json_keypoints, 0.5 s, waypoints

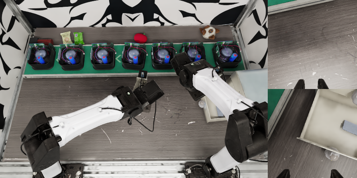R 324 -279 109, 20 -45 -87, -91 -42 1, 50. L 272 -28 127, 45 -9 -89, -21 -98 -2, 16. Camera -17 -20 881, 41 2 -91, -1 -100 -2
{"right": {"points": [300.6, -224.2, 213.1, 356.1, -264.1, 108.6, 292.6, -293.1, 109.2]}, "left": {"points": [217.7, -17.6, 233.7, 268.4, -45.7, 127.0, 276.2, -10.0, 127.6]}}

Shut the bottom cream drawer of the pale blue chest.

{"right": {"points": [283.8, -209.7, 182.8, 327.8, -272.0, 83.6, 257.9, -283.1, 84.8]}, "left": {"points": [217.3, -17.7, 233.5, 268.1, -46.0, 126.8, 276.0, -9.5, 127.4]}}
